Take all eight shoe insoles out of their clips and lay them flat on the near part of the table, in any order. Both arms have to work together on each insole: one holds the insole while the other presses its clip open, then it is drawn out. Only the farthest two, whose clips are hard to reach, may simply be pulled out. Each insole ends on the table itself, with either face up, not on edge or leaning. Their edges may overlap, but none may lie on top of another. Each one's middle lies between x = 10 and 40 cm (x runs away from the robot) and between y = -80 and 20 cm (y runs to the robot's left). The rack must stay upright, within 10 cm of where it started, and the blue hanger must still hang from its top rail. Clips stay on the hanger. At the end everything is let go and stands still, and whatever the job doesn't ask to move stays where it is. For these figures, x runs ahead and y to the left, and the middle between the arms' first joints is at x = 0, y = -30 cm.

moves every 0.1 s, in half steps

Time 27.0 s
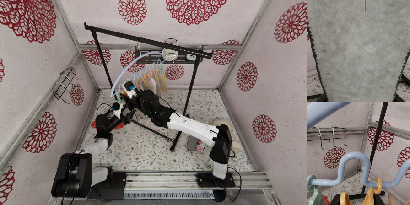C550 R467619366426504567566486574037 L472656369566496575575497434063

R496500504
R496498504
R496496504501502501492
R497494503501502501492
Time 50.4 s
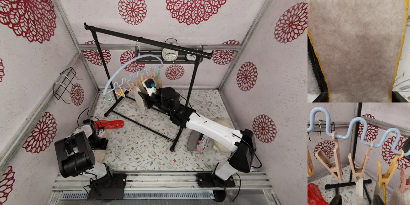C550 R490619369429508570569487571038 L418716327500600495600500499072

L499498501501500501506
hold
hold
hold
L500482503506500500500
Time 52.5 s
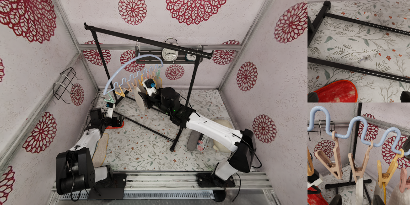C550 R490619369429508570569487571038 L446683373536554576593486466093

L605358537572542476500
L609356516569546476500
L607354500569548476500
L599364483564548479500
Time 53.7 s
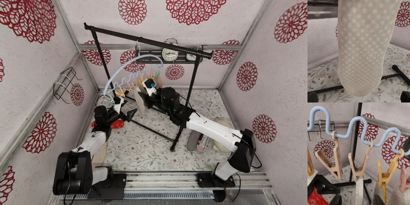C550 R490619369429508570569487571038 L472655373571507570570494429093

L508476494513506499500
L507480496511504500500
L506486497508502500500
L504492499
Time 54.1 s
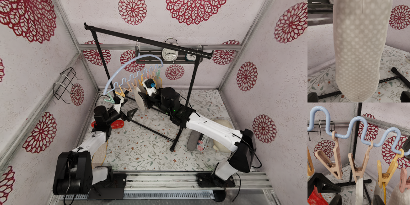C550 R490619369429508570569487571038 L473652372573503569569497427093

hold
hold
hold
hold
R492500508 L507502507501496499500
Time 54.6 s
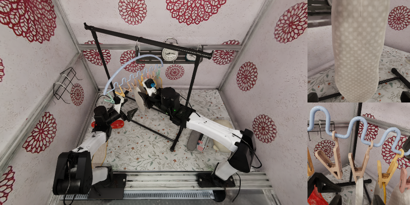C550 R490619369429508570569487571038 L474652372573502568568498427093

R483500517 L514500514503494497500
R473500527500502500500 L531498534507488493500
R467502532 L540500554509482489500
R475502525 L537502562509482489500
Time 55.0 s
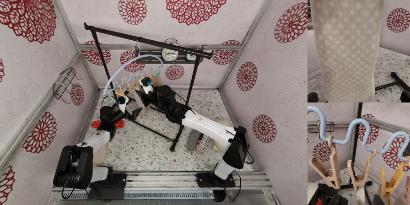C550 R486619373429508570569487571038 L481654375573500568568497427093

R483502520 L527492564510482490500
R493500510 L511476554513484490500
R497496506 L504466544514486492500
R501496504 L500472528511490494500
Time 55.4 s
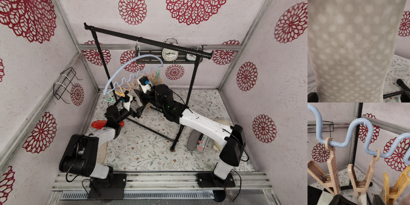C550 R484619374429508570569487571038 L485654380569496572572497430093

R501498504 L496480521507492496500
L496484518504494499495
L496488518504496499495
L497490517503496500494
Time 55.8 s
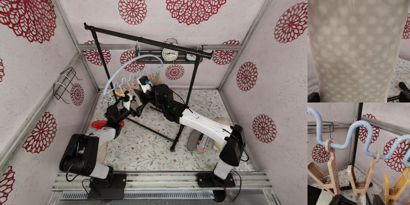C550 R484619374429508570569487571038 L485653381568494573573498431089

L497492517501496499494
L496494513501496499494
L497498508500498500494
L499500504500498500494
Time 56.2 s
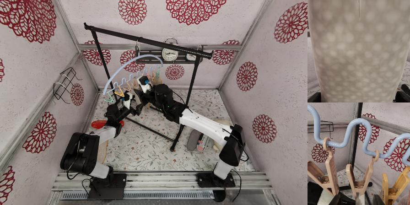C550 R484619375429508570569487571038 L484652383567493574574498432080

L499500501500500500494
L499502501500500500494
L500502500500500500494
L501502499500500500494
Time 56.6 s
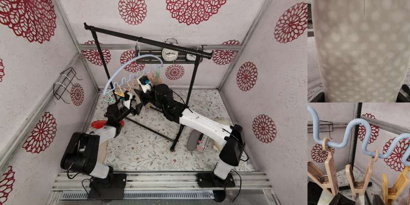C550 R484619375430508571569487571038 L484652383567493574574498433072

L501498499500500500494
L499498499500500500494
L499498499500500500495
L499500499500500500495
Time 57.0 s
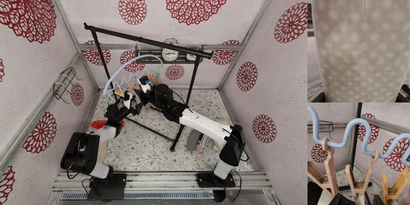C550 R484619375430508571569487571038 L484652383567493574574498433071

L501500499500500500507
hold
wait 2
R496500507501502501500
R491502511
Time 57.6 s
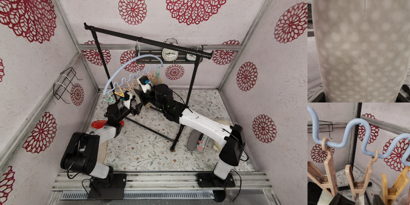C550 R484619375430508571570487571038 L484652383567493574574498433071

R484502521
R477500525
R477492525504502504500
R479488521504500504500
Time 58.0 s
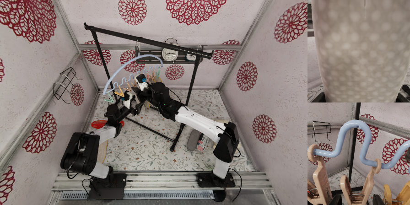C550 R480620379430507571570487570038 L484652383567493574574498433071

R484482513504500504500
R489472506506500506500
R494474500506500506500
R497480497
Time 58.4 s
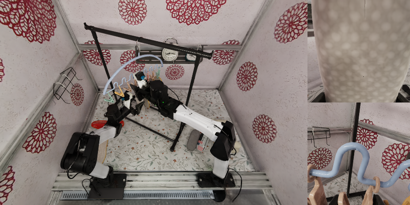C550 R479616381430504572571487569038 L484652383567493574574498433071

R497492497
R497494497
R497496497
R497498497
R497496497501498501492
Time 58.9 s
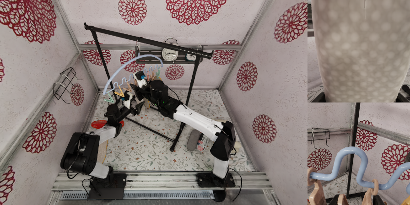C550 R479615381431503572571487569036 L484652383567493574574498433071

R497494497501498501492
R499490499501498501485
R499488499501498501485
R499490499501498501485
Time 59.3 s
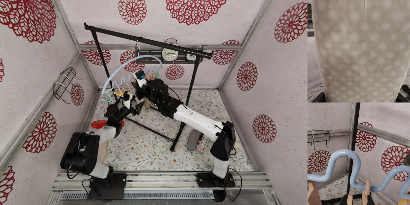C550 R479614380430502572571487569018 L484652383567493574574498433071

R497498500500498500488
R497502500499498499489
R497504500499498499490
R499504499499498499494
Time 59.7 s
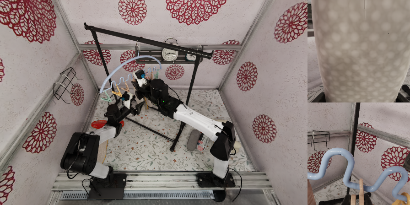C550 R479613381430502572571487569015 L484652383567493574574498433071

R500504500499498499494
R500504500499500499494
hold
hold
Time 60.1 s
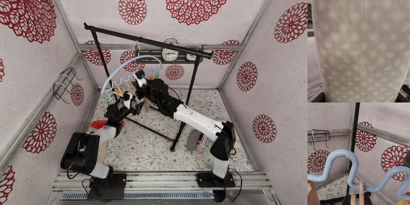C550 R479614381431503572571487569015 L484652383567493574574498433071

hold
hold
hold
hold
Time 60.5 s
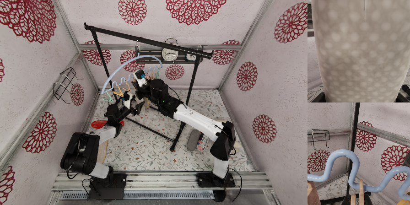C550 R479614381431503572571487569015 L484652383567493574574498433071

hold
hold
hold
hold
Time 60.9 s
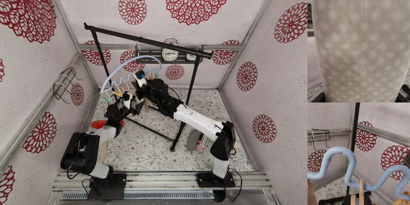C550 R479614381431503572571487569015 L484652383567493574574498433071

hold
hold
hold
hold
